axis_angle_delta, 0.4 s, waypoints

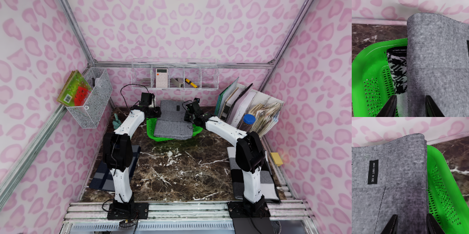R 499 -35 166, 74 12 -66, -6 -97 -25, 35. L 524 178 166, 60 -28 -75, -12 -96 26, 36. Camera -122 60 882, 65 0 -76, -1 -100 -1

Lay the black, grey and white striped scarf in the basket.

right position: -2.2 -2.2 3.8; rotation: -0.63 0.70 -0.33 0.7; gripper: 3.6
left position: -2.7 -0.2 4.0; rotation: 0.39 0.83 0.39 0.6; gripper: 3.6
